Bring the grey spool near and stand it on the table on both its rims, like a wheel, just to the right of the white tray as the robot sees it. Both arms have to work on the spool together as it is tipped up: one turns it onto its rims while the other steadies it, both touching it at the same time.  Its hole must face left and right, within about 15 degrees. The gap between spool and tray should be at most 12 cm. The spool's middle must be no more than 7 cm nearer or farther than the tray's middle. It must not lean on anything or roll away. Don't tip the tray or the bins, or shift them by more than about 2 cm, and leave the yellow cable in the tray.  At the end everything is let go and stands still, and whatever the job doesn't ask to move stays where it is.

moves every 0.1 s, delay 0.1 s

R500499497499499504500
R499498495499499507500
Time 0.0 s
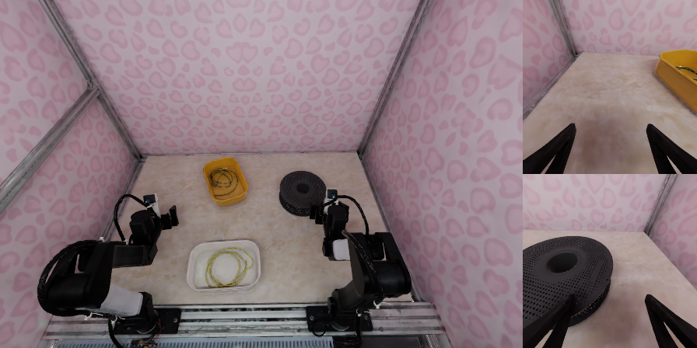C549 R559699382513535593599492489093 L396701376491539592600501510093

R499497491498498513494
R498495489498498517494
R498492488498498522487
R497489490498497524490
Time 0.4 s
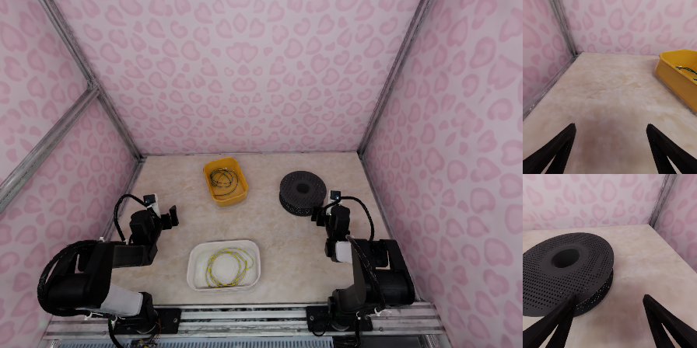C549 R559700379507541591600502491086 L396701376491539592600501510093

R496487492499496526484
R495488494499496527488
R494487497500496528483
R493484500500495528489
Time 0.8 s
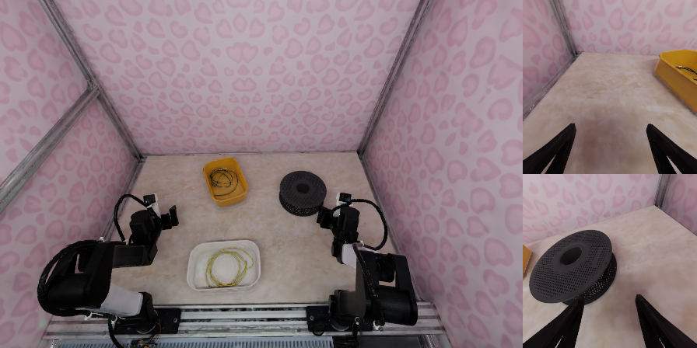C549 R560701374495548588595529490062 L396701376491539592600501510093

R494480503502495527487
R494476507503495526492
R495475509504495526494
R495477509503495526500
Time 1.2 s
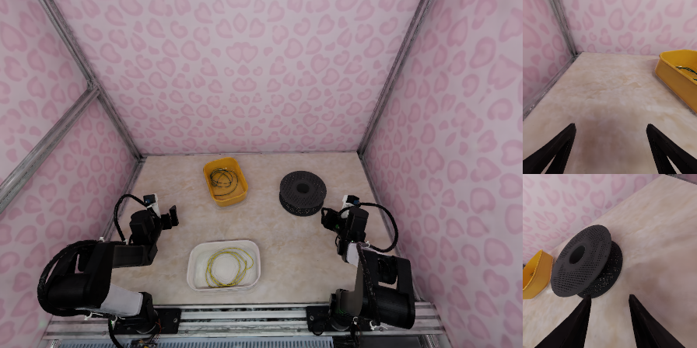C549 R559701373482548586586550490050 L396701376491539592600501510093

R496481509502495526500
R496483509502495526500
R496482510502495526500
R497480511503495526500
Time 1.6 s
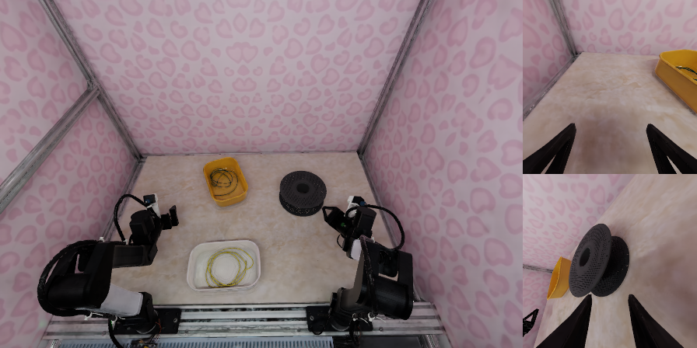C549 R558701373467546583567573486049 L396701376491539592600501510093

R498477513505495525500
R499477513506495524500
R498479513506495524500
R498479513506495523500
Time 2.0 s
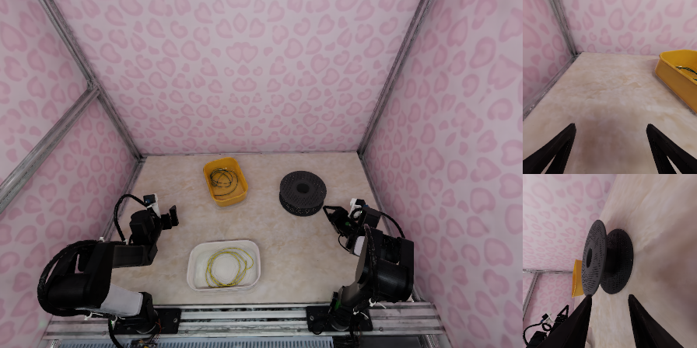C549 R557702374454538580544588483049 L396701376491539592600501510093

R499479512506495523500
R500479512507495521500
R501479510507495519500
R500480509508496517500
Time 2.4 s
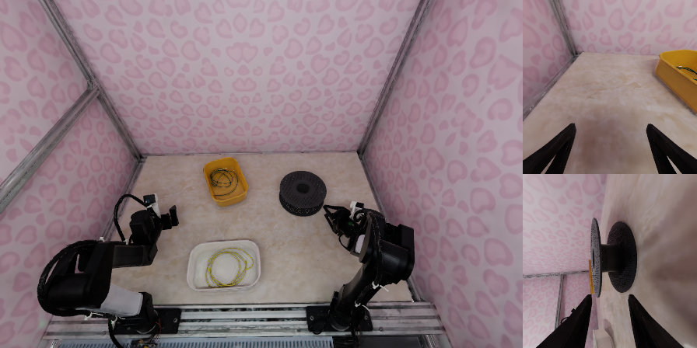C549 R556703375446530579524595481049 L396701376491539592600501510093

R501479508508496513500
R501480508508497510500
R502480507509497505500
R503481506509498501500
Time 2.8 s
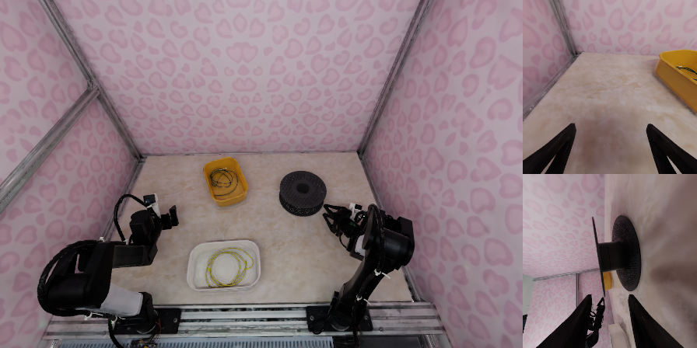C549 R556702376440520577507598480049 L396701376491539592600501510093

R503482506509499499500
R504484506508499498500
R504486505507499497500
R504488505507499497500
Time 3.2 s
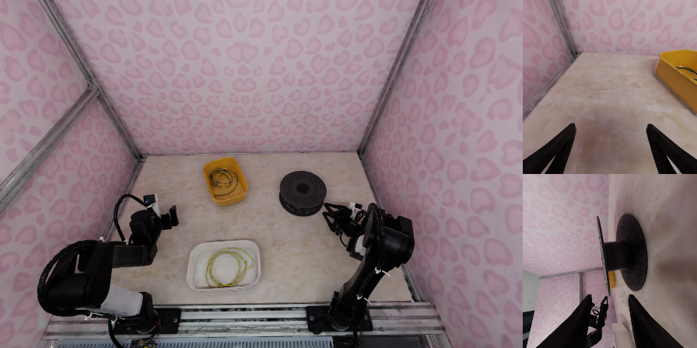C549 R555700376439518577505598482049 L396701376491539592600501510093

R504489505506500497500
R504489505506500497500
R504489505506500497500
R504489505506500497500
R504489505506500497500
R504489505506500497500
R504489505506500497500
R503491504505500498500
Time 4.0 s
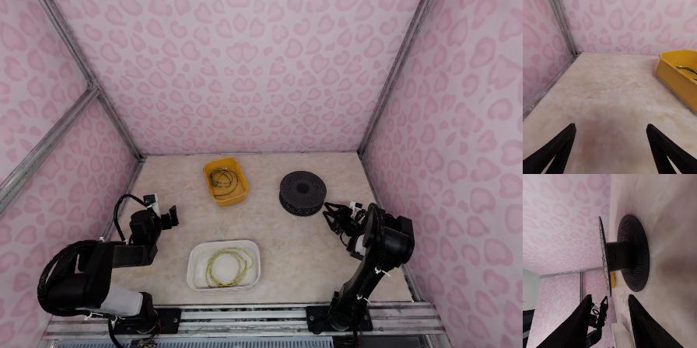C549 R556699376439517578506598483049 L396701376491539592600501510093

R501493502504500498500
R501495501
R500497501
R500497500
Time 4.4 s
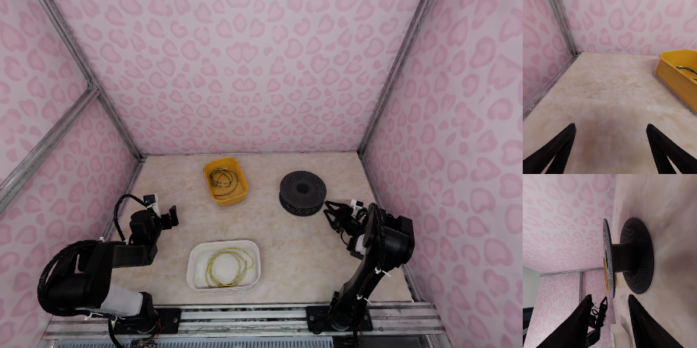C549 R556698377439516578507599486049 L396701376491539592600501510093

R500497500
R500498500
R500498500
R500498500
R500498500
R500498500
hold
R496502506 L506490498498503499500
R492505512 L511480497496506498500
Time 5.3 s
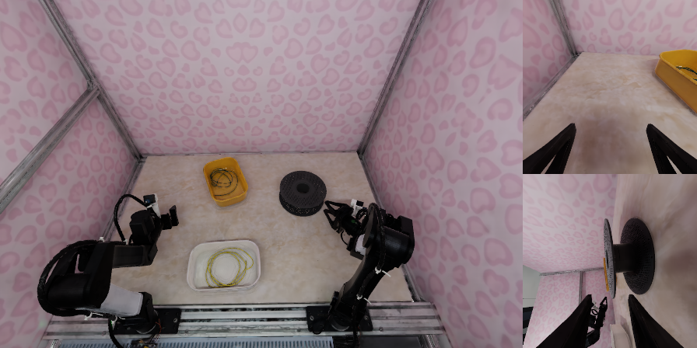C549 R556698377440515578508599487049 L396701375491540591600501510093

R486508522 L525466496495509497486
R480510529 L538456498494512496486
R480507529500501500484 L554462496490515495475
R484504526500502500484 L561473492486514495482
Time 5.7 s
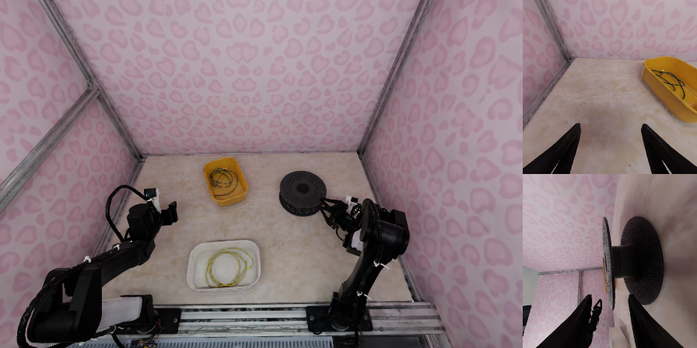C549 R551700384437515577509599488041 L406687375501541591600499499071

R490503520499503500484 L564484489484513495474
R493503516499504500492 L563488488485511495482
R497504509499503500478 L560487490487508496475
R499505505498503501481 L560486493488506497484
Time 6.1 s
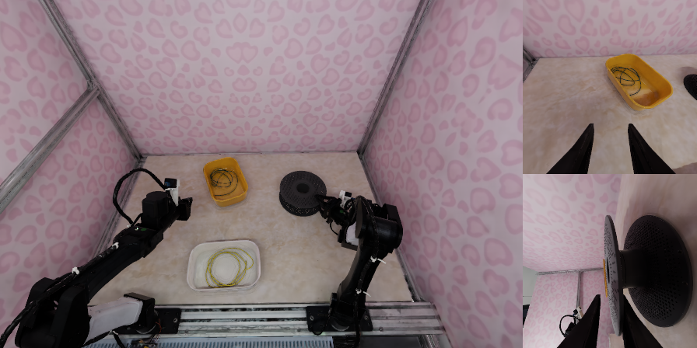C549 R548699389438514577509599489017 L430680372520551583598493480037

R501500501499502501483 L561489496489505497479
R502494499499501500493 L560490497490504497486
R501493497497500501500 L559492498491504497485
R500492495495499501500 L560491500492504497492
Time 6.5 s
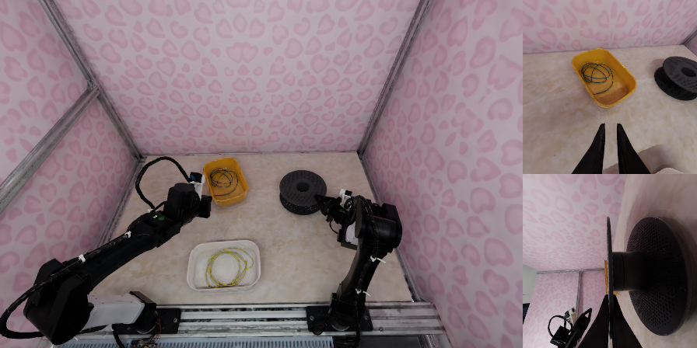C549 R548697389438513578509599491004 L450678371530558576595488471014

R498487490496497501500 L562492501492504497489
R497484484497495501497 L563492502492505497494
R493482475499493501497 L564494502492505497500
R489481467502491500497 L564496502492506497500
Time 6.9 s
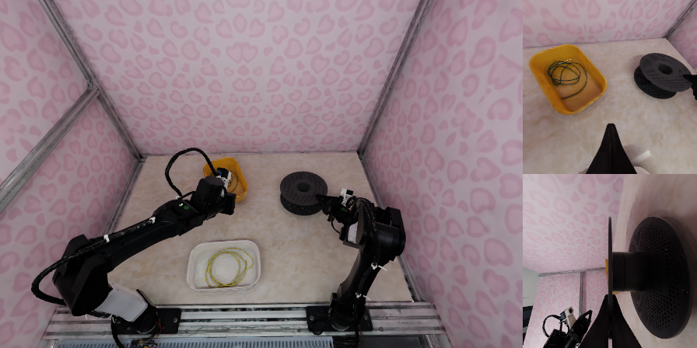C549 R548695387437515576507599486003 L472676371538563568592483464000

R486483463503490500497 L565499501492507496500
R485486461504490499497 L566501501492508496500
R485490460505490499497 L567503501491509496500
R486493460505491499497 L569504501490510496500
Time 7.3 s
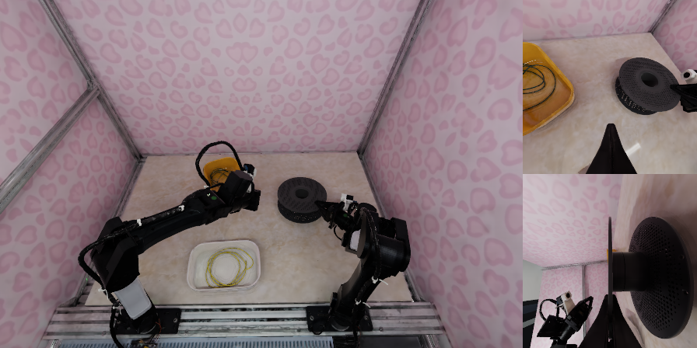C549 R545691376432515572506599485003 L494677372545566560588478458000

R487494464505492499497 L562507500490511496500
R488493467507492498497 L555509499490511496500
R490492473508493498497 L543511497490510497500
R492493477507493497497 L536510498491509497500
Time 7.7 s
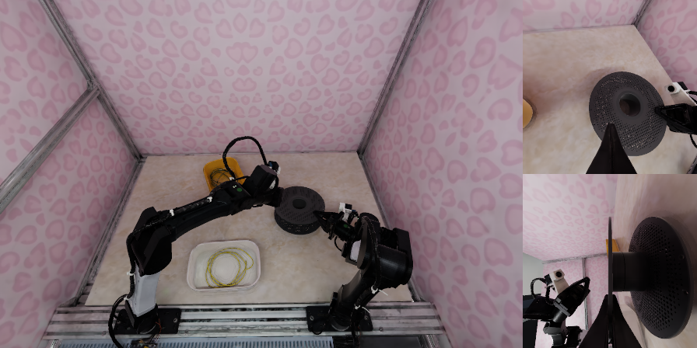C549 R542692364427514567505599485003 L516680375554569548582470451000

R493493481507494497497 L529509497492508497500
R493493483507495497497 L526508497493508498500
R493496484505495498497 L522508497494508498500
R493498485504495499497 L520507497494508498500
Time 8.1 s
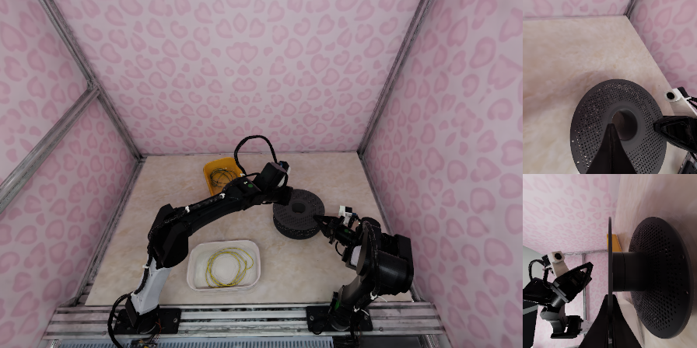C549 R541692360426513566506599487003 L524683376559570541578465447000

R495496488505496499497 L514506497495507498500
R495496489504496499497 L511505498496506499500
R495495491505497498497 L506502497497504499500
R496494494505497498497 L505499498498503499500
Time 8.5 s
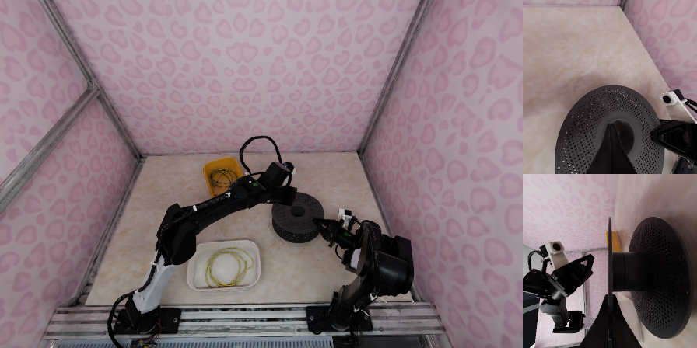C549 R540692358425512565505599488003 L527686375561571535575462446000

R496495494504497498497 L503498498499503499500
R497495495504497498497 L503498498
R497496495504497498497 L503498498
R497497495503497499497 L503498499
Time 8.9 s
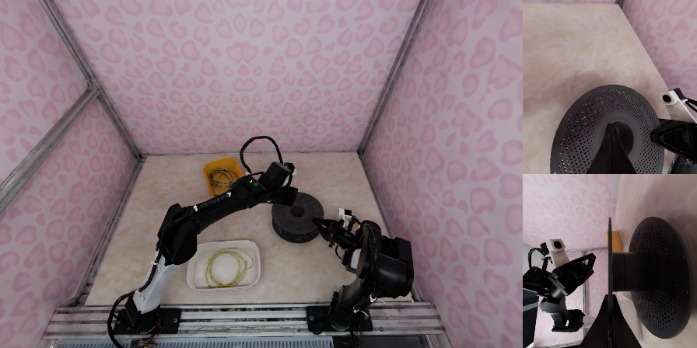C549 R540691358425512565507599489003 L528686375562571534574461445000

R497497496503498499497 L502498499
R497497496503498499497 L502498499
R497497496503498499497 L502498499
R497497496503498499497 L502498499
R497497496503498499497 L502498499
R497497496503498499497 L502498499
R497497496502498499497 L502498500
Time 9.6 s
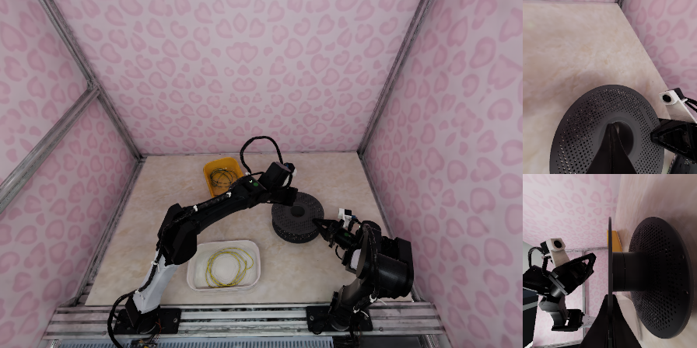C549 R540691357425512565507599490003 L528686375562571533574461445000

R498497497 L502498500
R498498498
R498500499
hold
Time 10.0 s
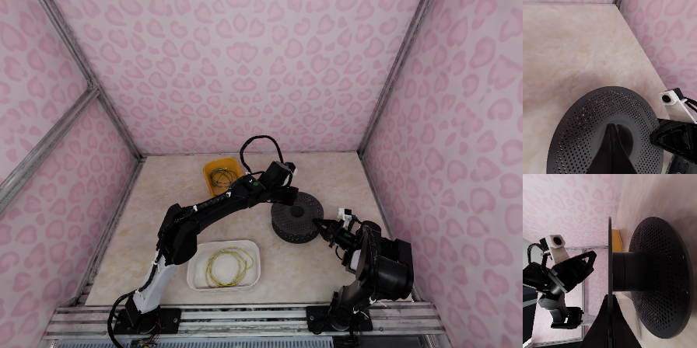C549 R540690357424511564508599492003 L528685374563570533573461444000

hold
hold
hold
hold
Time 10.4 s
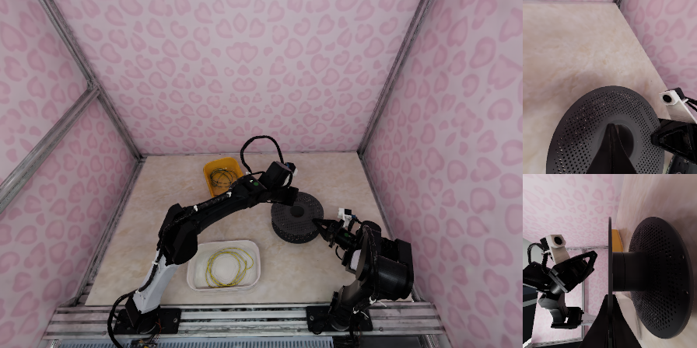C549 R540690357424511564508599492003 L528685374563571532573461444000

hold
hold
hold
hold
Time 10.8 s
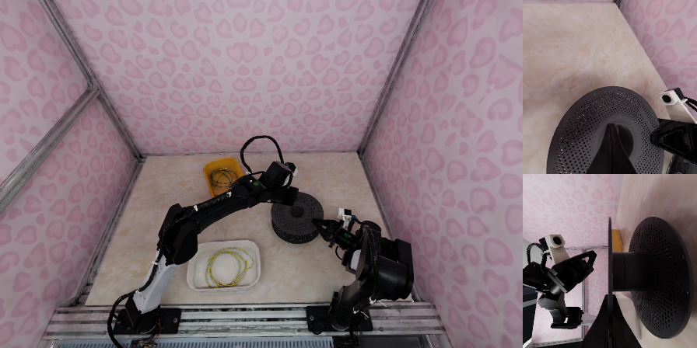C549 R540691357424511564508599491003 L528685374563571532573461444000

hold
hold
R501500500499500499497 L504510502
R501502500498500497497 L509521504
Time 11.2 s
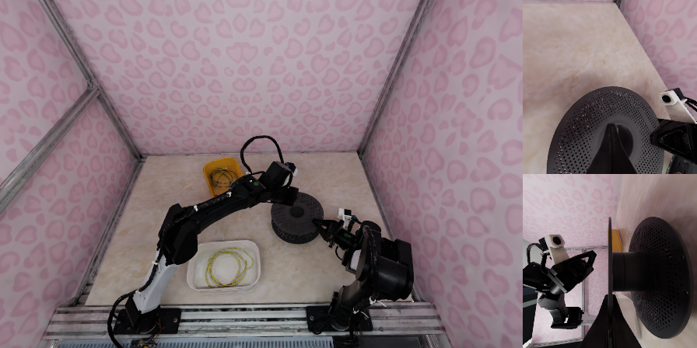C549 R539691357424512564508599491003 L528685374563571532573461444000

R501503501497500496497 L514531505
R502504503496500495497 L518535507
R503505505496500496497 L517526508
R503503505497500496497 L516519506502499498500
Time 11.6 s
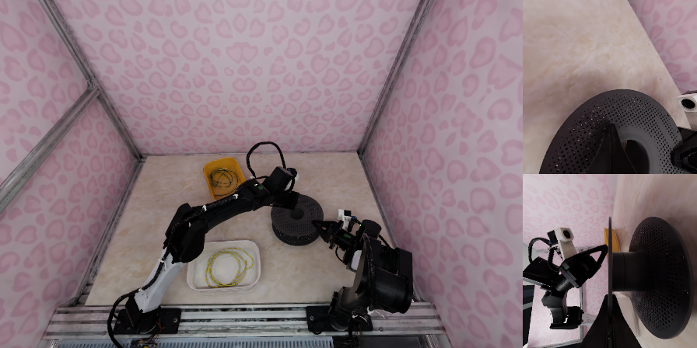C549 R540693356425518564511598486003 L531696377562572532573461444000

R500494501500498492497 L511509498
R499486497502497488497 L507501492501499498500
R495480491501496483497 L502496484500499498500
R490476486501495479497 L498494478499499498500
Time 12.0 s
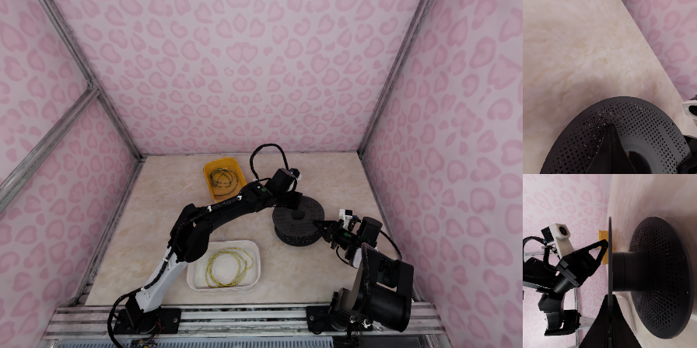C549 R540692356428525564519597484003 L534696378564569533572460443000

R485475482501492477497 L493492473498499499500
R483475480501492476497 L491492470497500499500
R481476480500491477497 L491492470
R480477479500491476497 L491492469497500498500
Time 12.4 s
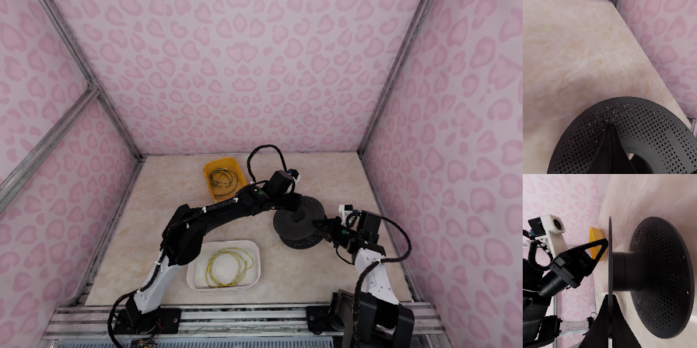C549 R537684351435545562545588484003 L532691373567566534570458443000

R478479478500492476497 L491493468498500498500
R477481478500492476497 L491493467498501497500
R476483478499493477497 L491494467498501497500
R477485478498493477497 L492495467498502496500
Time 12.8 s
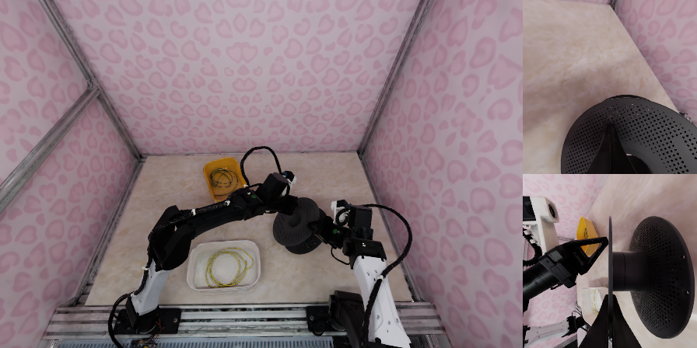C549 R532680345445559559565575487003 L528688368568565534570457443000

R476488478498494477497 L492497466498502496500
R477490478498495477497 L493498465498503496500
R477493477498496478497 L493499464498503495500
R477494478497496478497 L494500463498504495500
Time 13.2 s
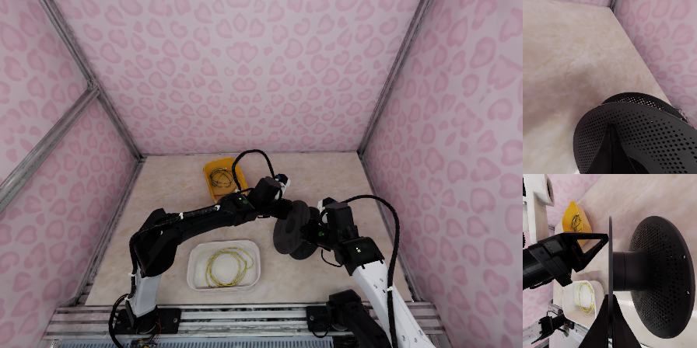C549 R525677339459572556584554492003 L523685362569563535570455444000

R476497479497497478497 L494501463498504494500
R475497481498498478497 L494501465498504493500
R475499483499499479497 L493500465499504492500
R476501483499499479497 L493498465499505492500
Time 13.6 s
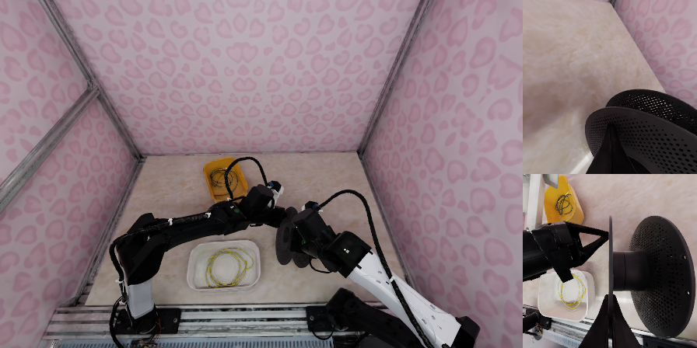C549 R518677332477581553596529497003 L516687355569563535569454445000

R477502484500500481497 L494495465500505491500
R478504485500501481497 L495492467501505489500
R483505488501502484497 L498488471502505488500
R487504490501503488497 L502485475502505488500
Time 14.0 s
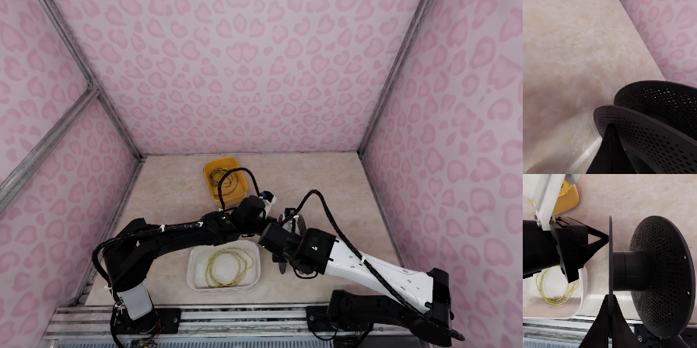C549 R511679326494586551600505503003 L510693348569564533569453445000

R493504495501504493497 L498478482503504488500
R497505498501504497497 L493474486503504489500
R499504500501504498517 L488469488503503490500
R500504501501504498517 L484470492503502492500
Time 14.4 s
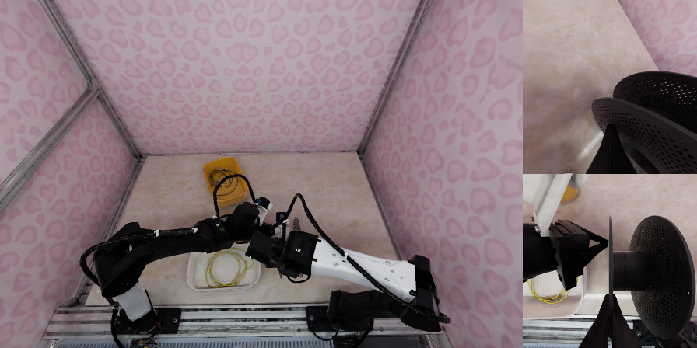C549 R508680324500586551600498504004 L507692343573561530566450443000

R502503500501504498533 L479472493503501494500
R505502501501504497521 L474475495502500496500
R507497498502503496519 L471476494
R508492496504503496509 L472476493
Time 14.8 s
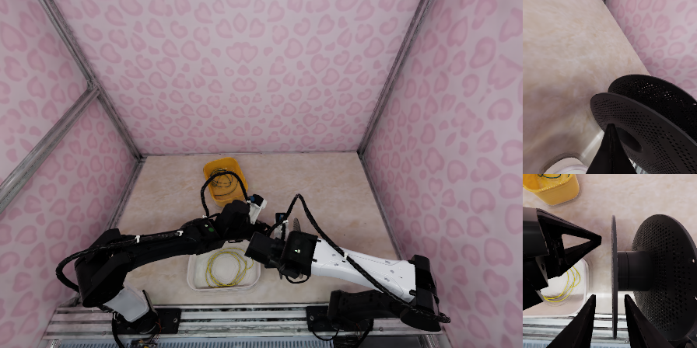C549 R507680323498586550600500503040 L503684342577557530562448442000

R509481490507503496505 L474478492
R511469487510504496500 L476480492
R513464488513506496500 L480484492
R516467493514508495500 L484485494
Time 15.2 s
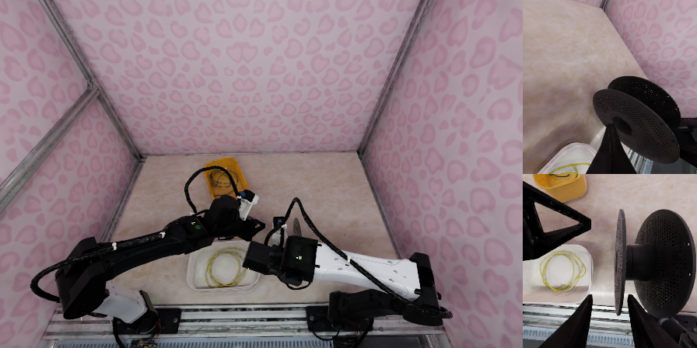C549 R505674316494585552600503507046 L496677340577556531562447442000

R519474498514509494500 L488485495
R518479502514508493500 L490484497
R516482504513507492500 L493481499502500497500
R514484505512506493500 L494480500503500497500
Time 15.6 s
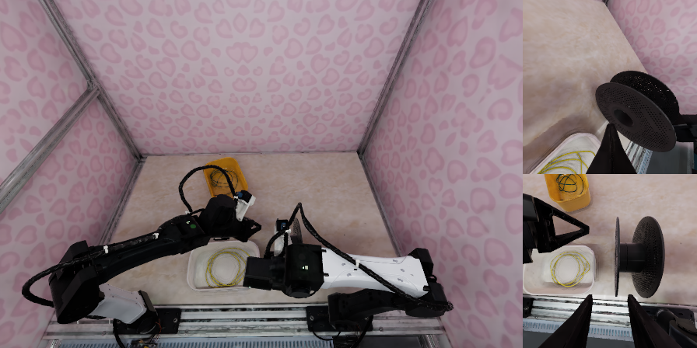C549 R506668313495582557600503505046 L494677339576559529563448442000

R512485506511506493500 L495480500503500497500
R511485506511505494500 L495481500503500497500
R510485506511505494500 L495481500503500496500
R509485506511504494500 L495482500503499496500
